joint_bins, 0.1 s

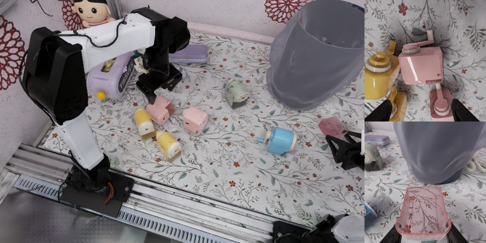R joints -36 83 22 14 -61 -42, 299 -342 84, 78 51 -36, 54 -84 -2, 54. L joints -22 99 81 -75 -2 -82, 281 197 125, 0 5 -100, 86 -51 -3, 70. Camera -134 -5 695, 50 16 -85, 28 -96 -2

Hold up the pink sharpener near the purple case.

128 128 128 128 128 128 94 128 128 128 128 128 129 197
